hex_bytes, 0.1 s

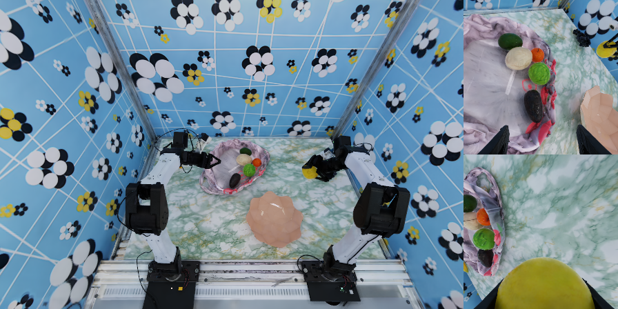R 366 745 510, -41 86 31, 75 51 -42, 68. L -85 697 541, 78 54 32, 61 -52 -59, 67. Camera 888, 0 77 64, 100 1 0

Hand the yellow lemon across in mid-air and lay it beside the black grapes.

82A8A185C75D8597B4B497D57677AB8717B47C949D
